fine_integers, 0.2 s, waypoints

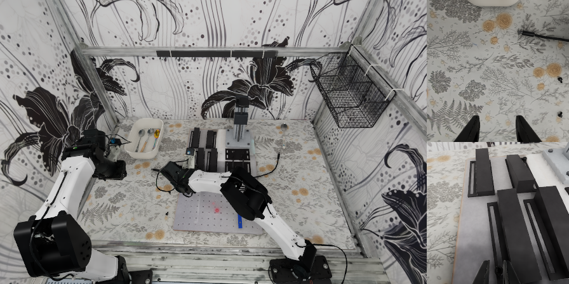R 438 57 51, 84 -20 -51, -24 -97 -3, 12. L 334 328 176, 34 -4 -94, -12 -99 0, 38. Camera -128 -11 869, 65 -3 -76, -7 -100 -2
43811,5654,5052,26219,-3470,15069,1233,33430,32816,17586,30693,-1824,5420,3796

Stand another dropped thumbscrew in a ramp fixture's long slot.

43775,5155,8052,26261,-3624,15277,1184,33474,32738,17619,30695,-1892,5385,3824
